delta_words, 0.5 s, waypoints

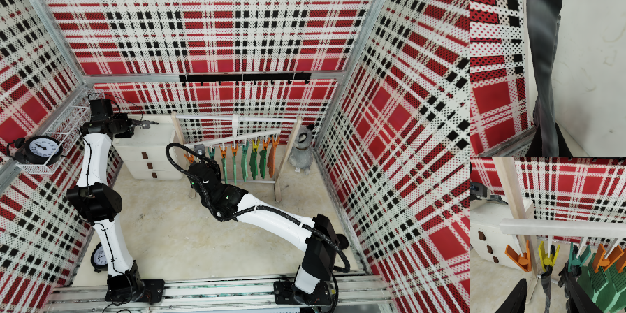R -118 550 464, -27 25 93, 96 -1 28, 41. L -461 577 710, 3 57 82, 5 82 -57, 5. Camera 885, 0 75 67, 100 0 0

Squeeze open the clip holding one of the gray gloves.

R right 0 tipaway 0 open 1 L right 27 down 14 away 6 tipnear 1 cw 3 close 5
